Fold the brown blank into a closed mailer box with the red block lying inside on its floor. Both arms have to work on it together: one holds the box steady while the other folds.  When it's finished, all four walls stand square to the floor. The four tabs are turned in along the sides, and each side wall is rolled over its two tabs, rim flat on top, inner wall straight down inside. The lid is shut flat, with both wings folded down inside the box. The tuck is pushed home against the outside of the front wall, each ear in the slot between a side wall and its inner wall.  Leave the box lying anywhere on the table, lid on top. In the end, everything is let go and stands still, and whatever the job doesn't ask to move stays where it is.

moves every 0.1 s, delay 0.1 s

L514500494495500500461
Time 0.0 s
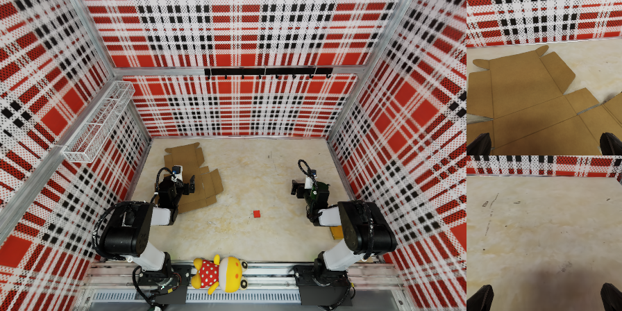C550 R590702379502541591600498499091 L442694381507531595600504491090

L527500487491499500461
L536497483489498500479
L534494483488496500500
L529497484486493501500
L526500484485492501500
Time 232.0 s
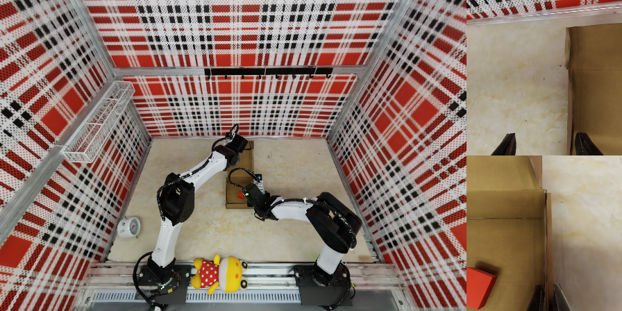C550 R531710365499571571600500501005 L491683403478572566597522509049

L503485509504502495500
L501488516506504492500
L501486522508506490500
L500484524509507488500
L502477525511508487500
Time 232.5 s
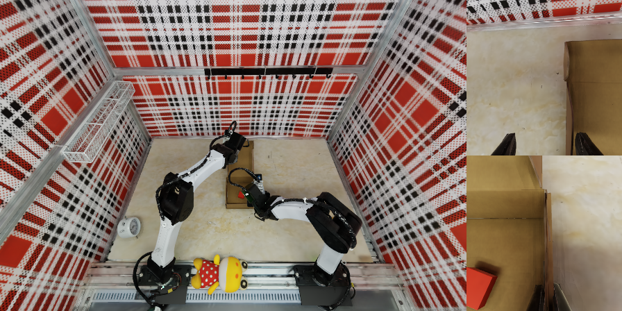C550 R531710365499571571600500501005 L489684409483570569598516508049

L507474522511508488500
L509473520510507489500
L510475518509506491500
L510479517508505492500
L509482517507505492500
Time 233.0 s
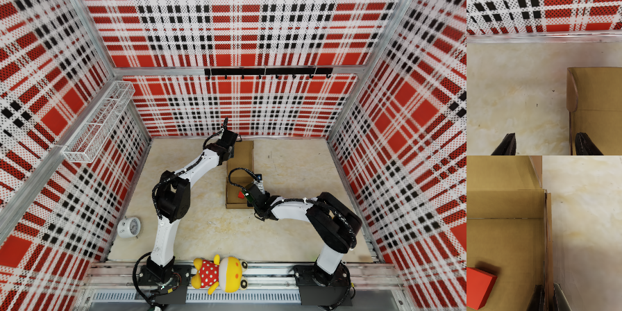C550 R531710365499571571600500501005 L488682415491567574600508505049

L508485518507504492500
L508489518506504494500
L509493517505503495500
L510497515503503496500
L510499514503503496500
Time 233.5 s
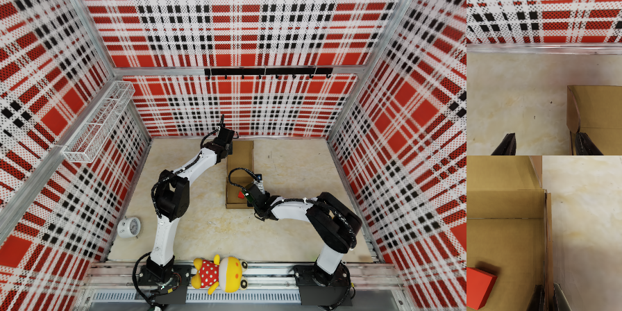C550 R531710365499571571600500501005 L488682419494565576600504504049

L509499513503503497500
L507498514503503497500
L508495512503503497500
L508495513503503497500
L508495512503503497500
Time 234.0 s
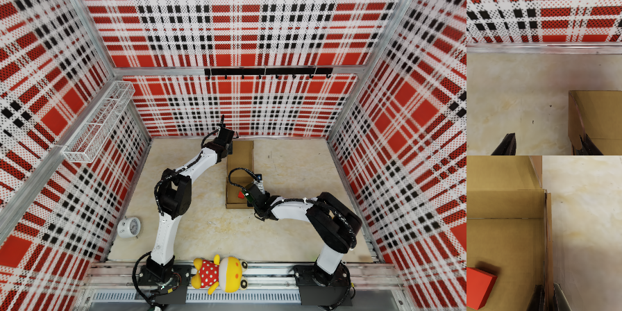C550 R531710365499571571600500501005 L488684421495565576600504503049

L508495511503503497500
L508495509503503497500
L508494508503502497500
L509492508503502497500
L509493507503502497500
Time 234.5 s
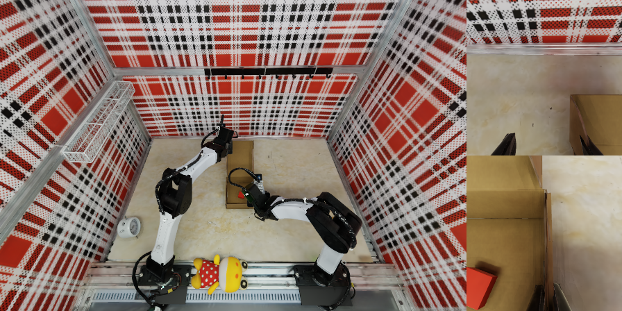C550 R531710365499571571600500501005 L488684423495565576600504503049

L509493507503502497500
L507494505503502497500
L506496503502502498500
L504497501
L502499500
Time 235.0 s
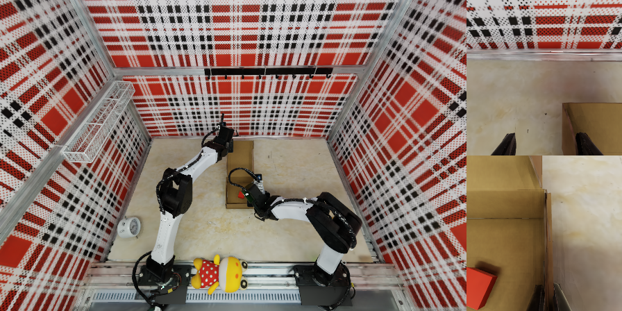C550 R531710365499571571600500501005 L489683424498563578600501502049

hold
hold
hold
hold
L500501499500500500490
L500500499500500500490
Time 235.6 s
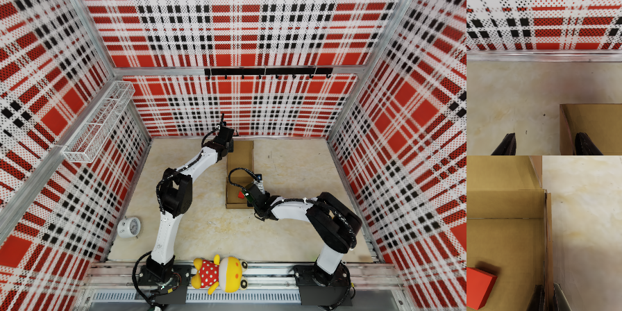C550 R531710365499571571600500501005 L490683424498563578600501501045

L500500499500500500494
hold
hold
hold
hold
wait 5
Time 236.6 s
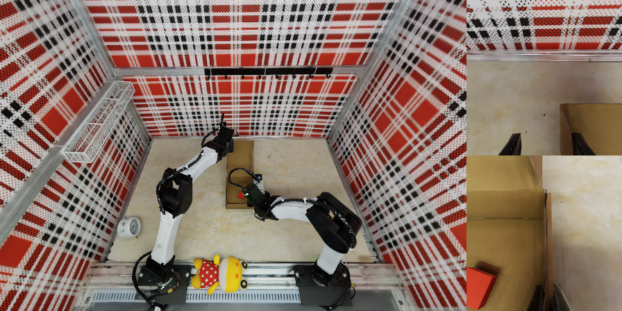C550 R531710365499571571600500501005 L490683424498563578600501501040

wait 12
L499499500
hold
L499499500
L499498501
L499498501
L499497501
L499498500
L499498500
L499498500
L499497500
L499497500
L499497500
L499498500
L499498500
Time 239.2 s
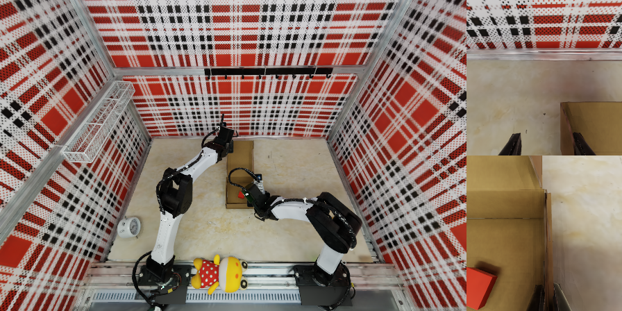C550 R531710365499571571600500501005 L490684424499563578600501501040

hold
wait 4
L499501500
L499501500
L498500500
hold
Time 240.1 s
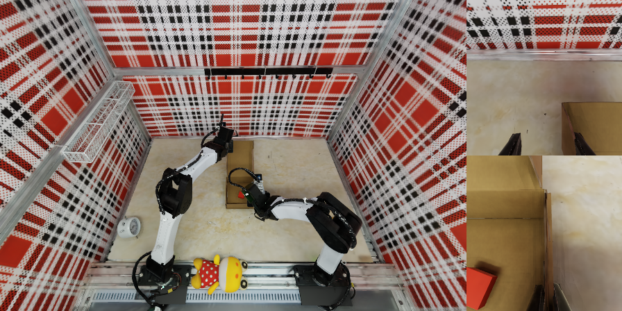C550 R531710365499571571600500501005 L489684424498563578600501501040

hold
hold
hold
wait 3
L501500500500500500516
L501500500500500500516
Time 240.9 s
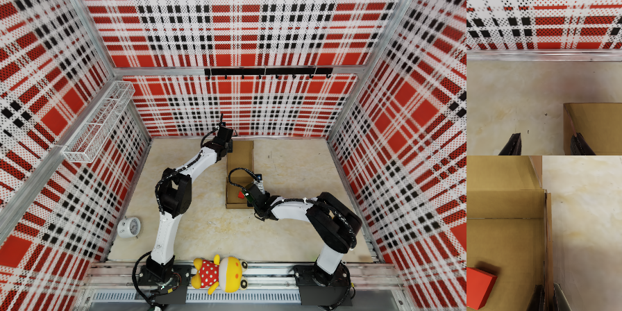C550 R531710365499571571600500501005 L489683424498563578600501501046

L501500500500500500509
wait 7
L500497496
L500494492
L500491488
L500489486
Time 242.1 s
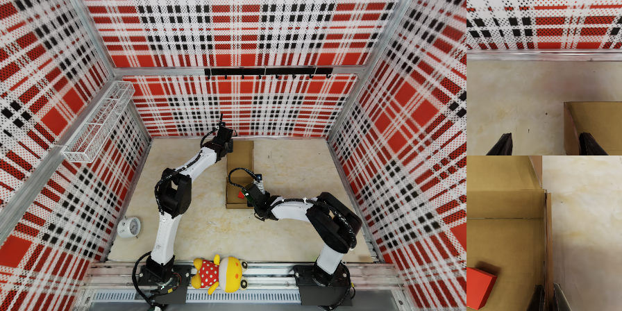C550 R531710365499571571600500501005 L488682423498563578600501501055

L499487484
L498487481
L498488478
L497489477
L493498471500504500500
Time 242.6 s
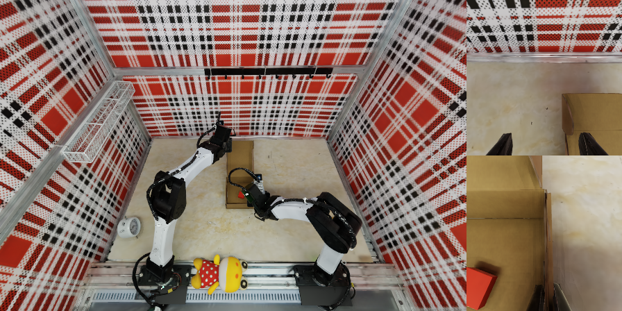C550 R531710365499571571600500501005 L488674417500561579600500500055

L489508464502510499500
L487514460504515498500
L492507467509519495500
L493500473512521493500
L494497474514522493500
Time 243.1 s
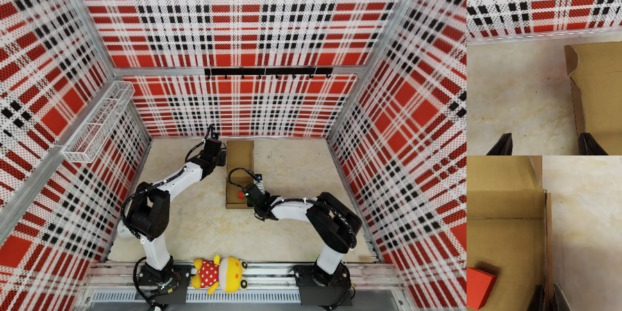C550 R531710365499571571600500501005 L480680398516560579598497482055

L502499477514523493500
L508502480514524493500
L513505481513524493500
L512508480513524493500
L512507478513524493500
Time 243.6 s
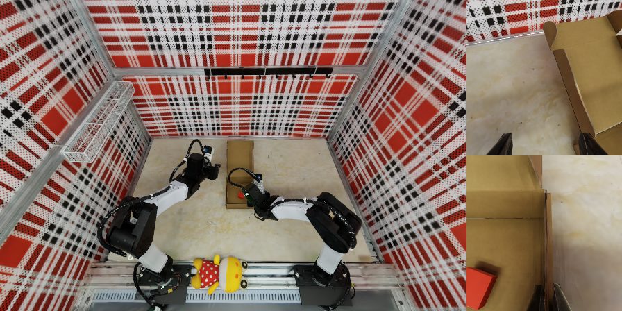C550 R531710365499571571600500501005 L479685388537550578592493460055

L511504478514524493500
L511503477514524493500
L511503476514525493500
L511503474514525493500
L511505473514525493500
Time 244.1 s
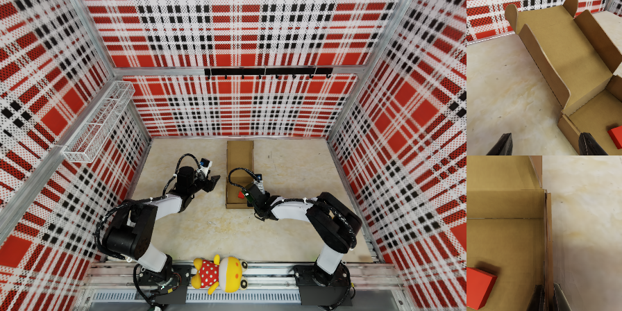C550 R531710365499571571600500501005 L480690378560538571578492438055

L517510474512523494500
L523515476510522495500
L525515479508519496500
L523513481507516496500
L521511482506514497500
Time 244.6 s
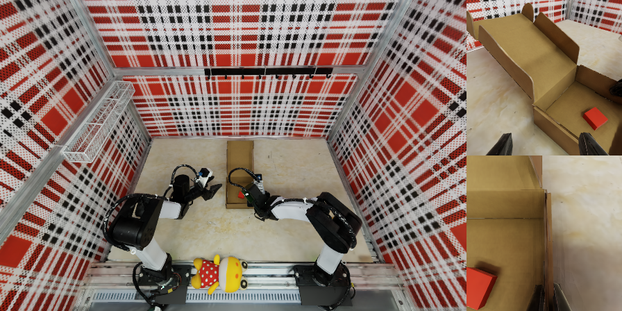C550 R531710365499571571600500501005 L485693371576526560563495422055

L516509486504511498500
L513510488503509498500
L511511488502508499500
L512515487501508499500
L512517487500508499500
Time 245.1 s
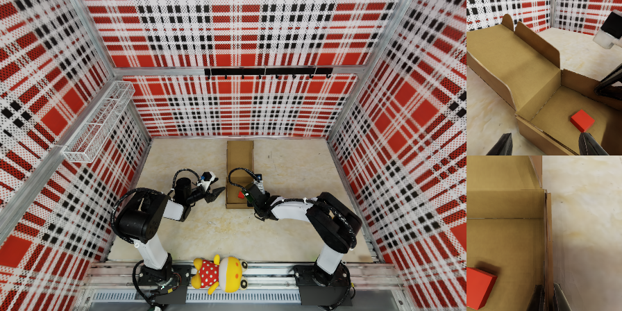C550 R531710365499571571600500501005 L489694368581520554556499417055

L511516487500508499500
L510516487499507499500
L509514488499507500500
L508513490499505500500
L506513492498504500500
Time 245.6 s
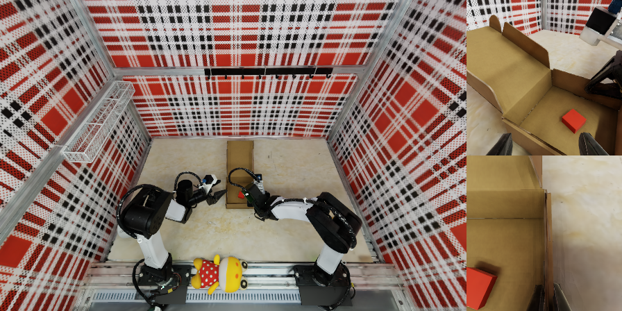C550 R531710365499571571600500501005 L491694366584518551552501414055

L504514493497504501500
L503515493496503501500
L503515493496503501500
L503513494497502501500
L502508495
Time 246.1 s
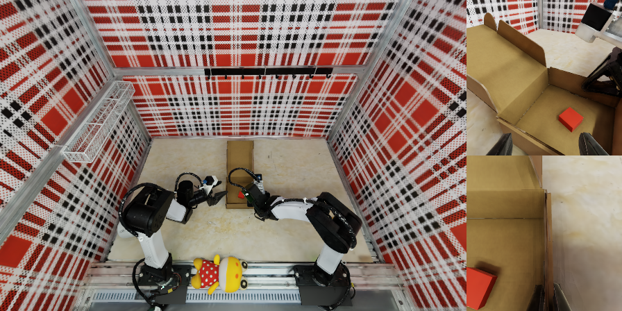C550 R531710365499571571600500501005 L492697365585520549550499414055

L502502498
hold
hold
hold
hold
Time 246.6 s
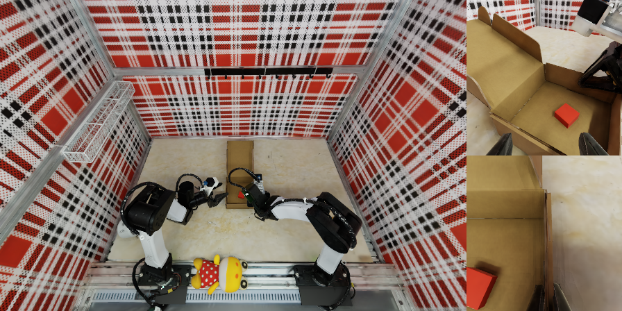C550 R531710365499571571600500501005 L492698364585520548549499413055

L492497513499500500460
L485493526499500500460
L485493527499500500463
L487495533499500500484
L493500532496501501500
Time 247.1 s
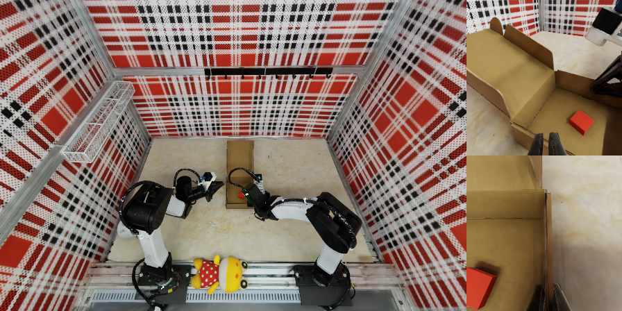C550 R531710365499571571600500501005 L490694373586517548549502413000

L495501539496501501500
L493498543496500501500
L492499541495499500500
L492501537495499500500
L492502528494499501500
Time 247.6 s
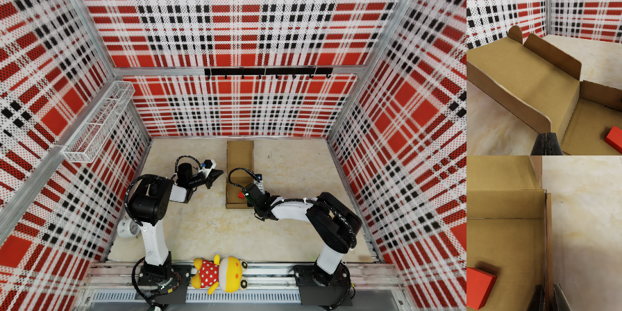C550 R531710365499571571600500501005 L489692389586517548548502412000

L497502519495499501500
L501501512495499501500
L504502510496499500500
L507502510496499500500
L509501509496499500500
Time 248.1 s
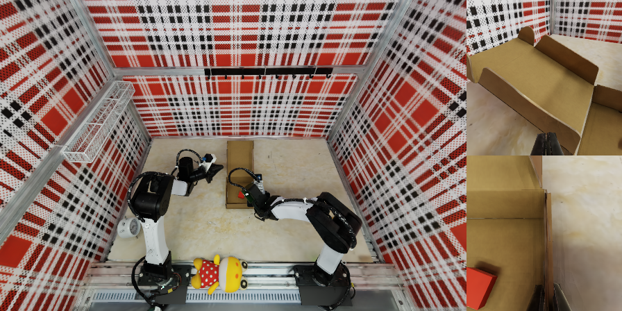C550 R531710365499571571600500501005 L490692393586518547548501412000

L510500507496498500500
L506500506497498500500
L503501506496497500500
L501501507496497500500
L502500507497497500500
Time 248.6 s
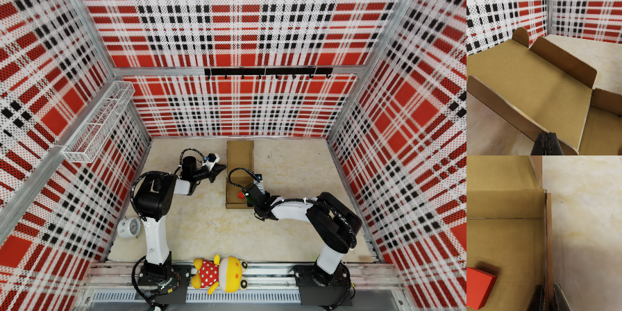C550 R531710365499571571600500501005 L493692393587518546547501412000

L503500507497497500500
L503501506497497500500
L503501507497497500500
L503500507497497500500
L503499507497497500500
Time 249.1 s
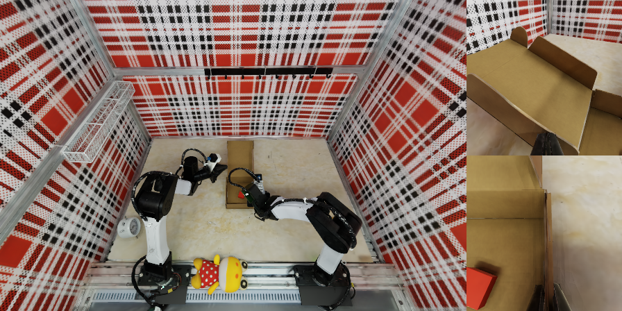C550 R531710365499571571600500501005 L495692393587519546547501412000

L501499507497497500500
L500499507497497499500
L499499507497497499500
L498499507497497500500
L499499506497498500500
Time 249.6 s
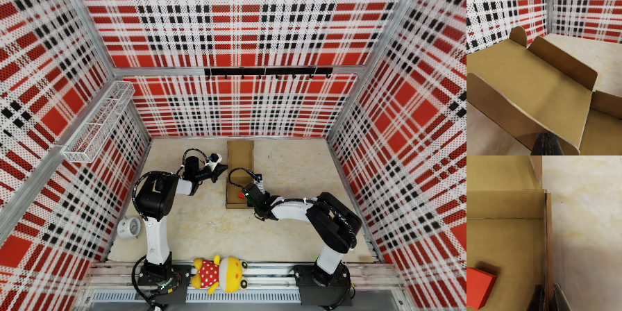C550 R531710365499571571600500501005 L495693393586519547548501412000

L499499505498498500500
L499500503
L499501501
hold
hold
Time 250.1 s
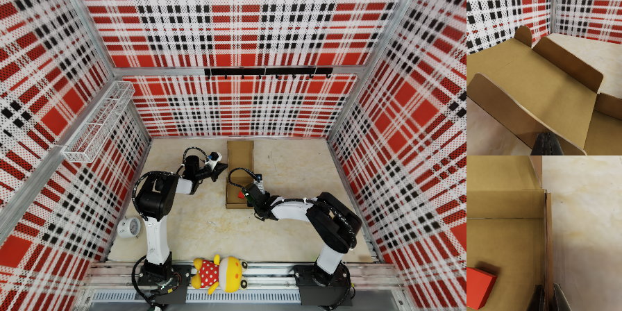C550 R531710365499571571600500501005 L495692394585520548549499413000

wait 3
L496499498
L493499496
L490499494
L488499491
L486501480
L486500471
L487496465503502499500
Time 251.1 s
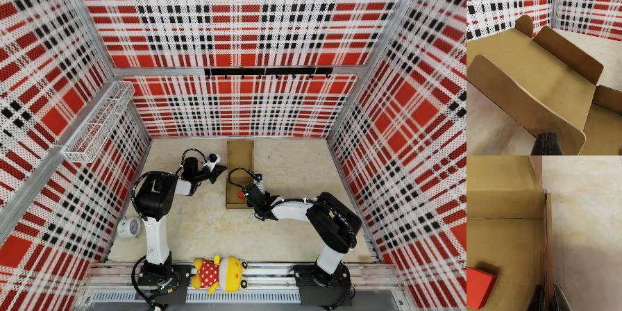C550 R531710365499571571600500501005 L492697390585524548550494414000

L489489465506502499500
L494488463508502499500
L499491459508502499500
L502492464508502499500
L505494463508502499500
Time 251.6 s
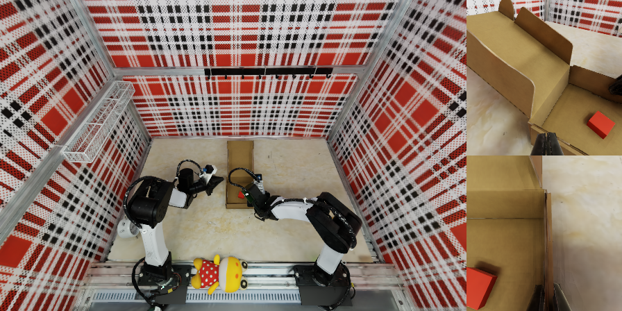C550 R531710365499571571600500501005 L490699375585524546549493413000

L507494462508502499500
L506493465508501499500
L506494481507500498500
L507495497508499498500
L508499504507499498500
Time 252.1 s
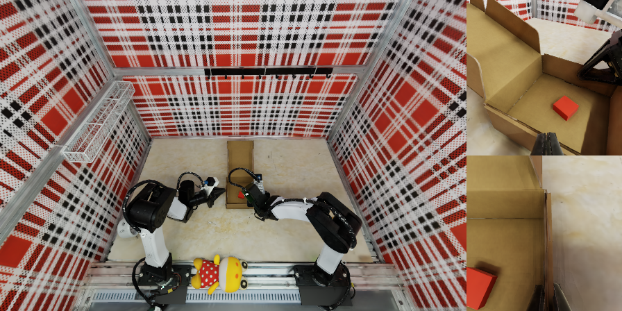C550 R531710365499571571600500501005 L493701365586522545547497412000

L509507505504499499500
L507506505503499499500
L503501504504499499500
L498510499498498501500
L496519494493498503500
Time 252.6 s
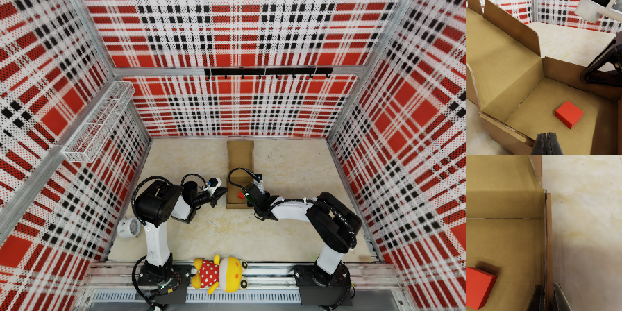C550 R531710365500571571600500501005 L495703366586520546547498412000

L495527491489498504500
L494533489486498505500
L493537487484497506500
L493537487484497506500
L493541486482497506500
L492544485480497507500
L492546484479497507500
L491549483478497508500
L491551482477497508500
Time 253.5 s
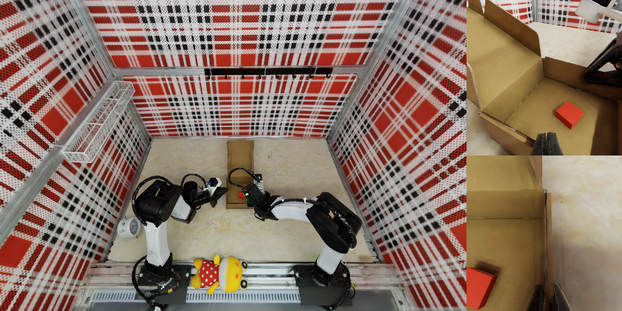C550 R531710365500571571600500501005 L495703366586520546547497412000

L490553482476496508500
L490554481476496509500
L490554481477497509500
L490553482477497509500
L490554481477497509500
L490553481477497509500
L490553481477497509500
L490554481477497509500
L490553481477497509500
L490553481477497509500
R500500500500500500535 L490553482477497509500
R500500500500500500535 L490553481477497509500
R500500500500500500520 L490553481477497509500
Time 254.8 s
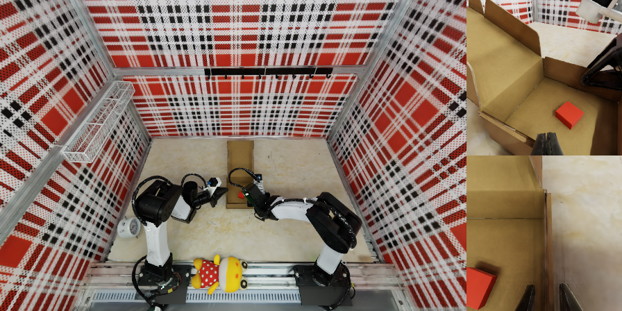C550 R531710365500571571600500501039 L495703366586520546547497412000

L490554481477497509500
L490554481477497509500
L490553481477497509500
R499493499 L490553481477497509500
R500487498 L490554481477497509500
R500480497 L490554481477497509500
R498474498 L490553481477497509500
R496458499 L490553481477497509500
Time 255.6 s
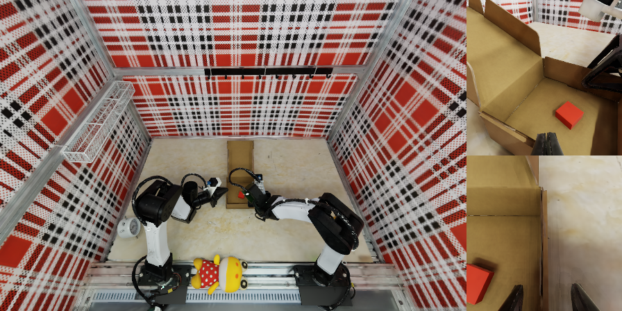C550 R532707364500572570600498501039 L495703366586520546547497412000

R496447500 L490553481477497509500
R497452513503500501500 L490553481477497509500
R499463526504500500500 L490553481477497509500
R502480529503500498500 L490553481477497509500
R503488534502500497500 L490553481477497509500
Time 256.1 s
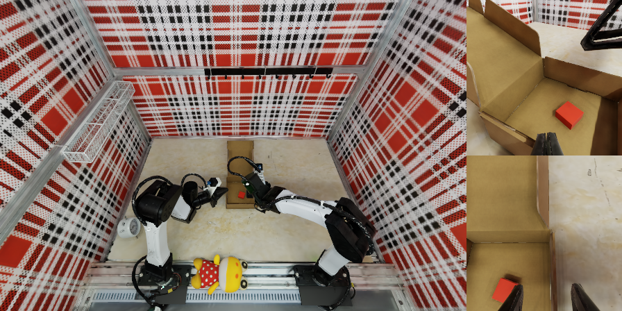C550 R530691371498567574600502500039 L495703366586520546547497412000

R500491538502498496500 L490553481477497509500
R497491536502497497500 L490554481477497509500
R495487537502497498500 L490553481477497509500
R494484539503497499500 L490553481477497509500
R493486534502496500500 L490553481477497509500
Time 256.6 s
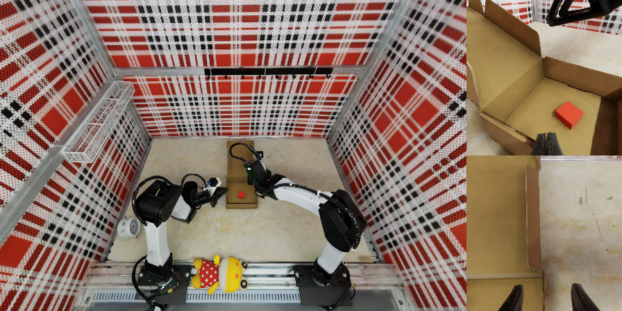C550 R531686385501564577600499499039 L495703366586520546547497412000

R495487535502496500500 L490553481477497509500
R496487536501496499500 L490553481477497509500
R495489534501497499500 L490554481477497509500
R495488535501497499500 L490553481477497509500
R496489533501497499500 L490553481477497509500
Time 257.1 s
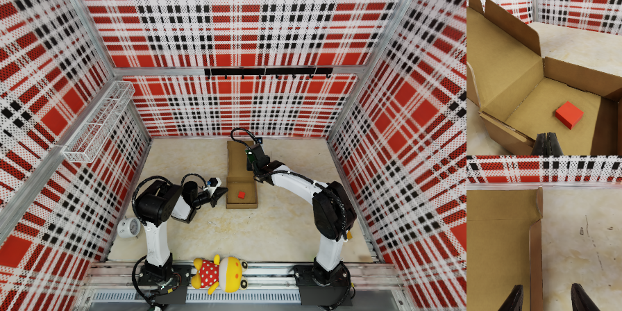C550 R531679399501561579600500499039 L495703366586520546547497412000

R495490532501497499500 L490553481477497509500
R497495529500497500500 L490553481477497509500
R496500524498497500500 L490553482477497509500
R496503520498496500500 L490554481477497509500
R496505514498497499500 L490554481477497509500
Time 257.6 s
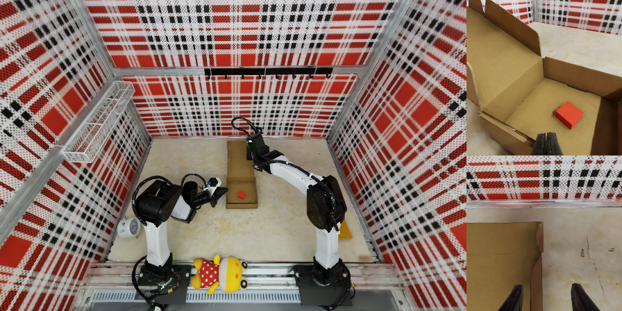C550 R531676410501560580600500499039 L495703366586520546547497412000

R496504511498497499500 L490553481477497509500
R495503511498497500500 L490554481477497509500
R495502513499497500500 L490553481477497509500
R497502513 L490553481477497509500
R497503513 L490554481477497509500
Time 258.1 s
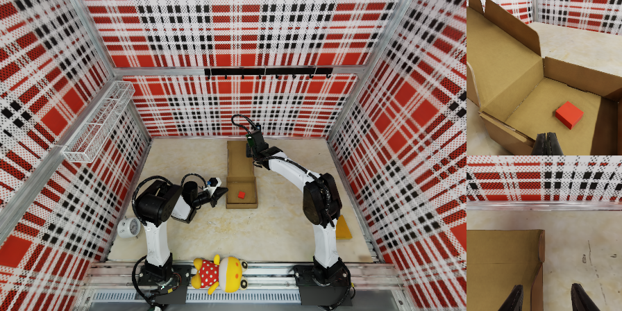C550 R531676413501561580600499500039 L495703366586520546547497412000

R497503513498498500500 L490554481477497509500
R496503511 L490553481477497509500
R496503507 L490553481477497509500
R497504504 L490553481477497509500
R497504503 L490554481477497509500
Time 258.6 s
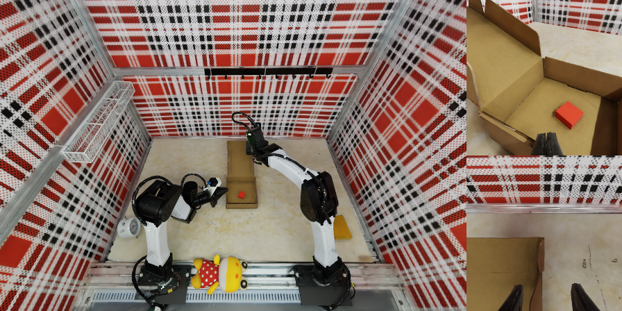C550 R531676416501561579600498500039 L495703366586520546547497412000

R496503504 L490553481477497509500
R496503504 L490553481477497509500
R497502504 L490554481477497509500
R498501503 L490553481477497509500
R499500502 L490553481477497509500
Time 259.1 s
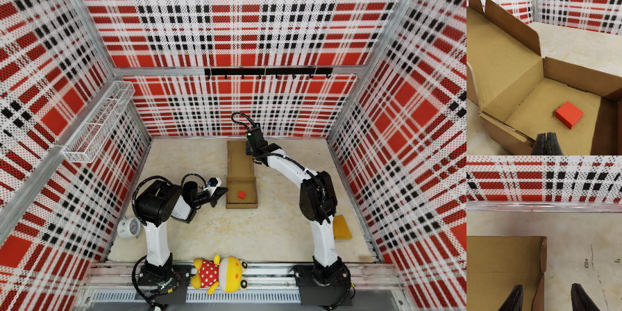C550 R530677417500562578600499501039 L495703366586520546547497412000

L490554481477497509500
L490553481477497509500
L490553481477497509500
R501500505 L490553481477497509500
R502501510 L490553481477497509500
R504502513 L490553481477497509500
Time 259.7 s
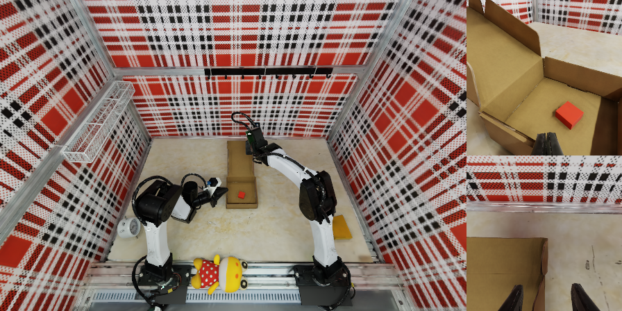C550 R530676418499562579600499502039 L495703366586520546547497412000

R505504514 L490553481477497509500
R504507512 L490554481477497509500
R501509510 L490554481477497509500
R501511508 L490553481477497509500
R500511508 L490553481477497509500
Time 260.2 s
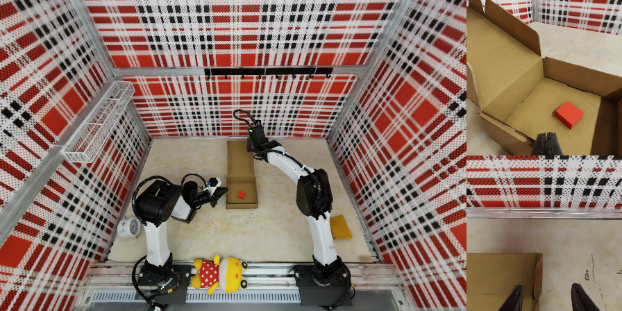C550 R532680423500562578600499501039 L495703366586520546547497412000

R500509509 L490553481477497509500
R500506510 L490553481477497509500
R500503509 L490554481477497509500
R500500507 L490553481477497509500
R500498504 L490553481477497509500
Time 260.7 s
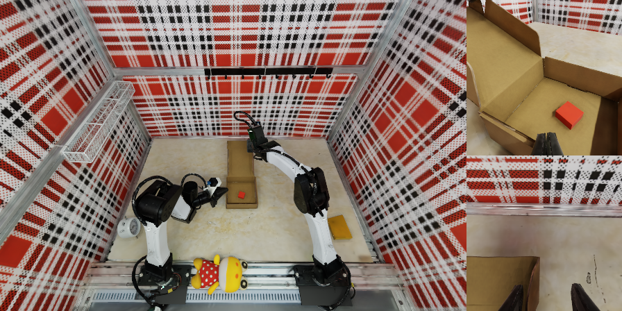C550 R532683426500564577600498501039 L495703366586520546547497412000

R500496503 L490554481477497509500
R500496503 L490553481477497509500
R501496503 L490554481477497509500
R501496503 L490554481477497509500
R502497502 L490553481477497509500
R501497502 L490553481477497509500
R501497501 L490553481477497509500
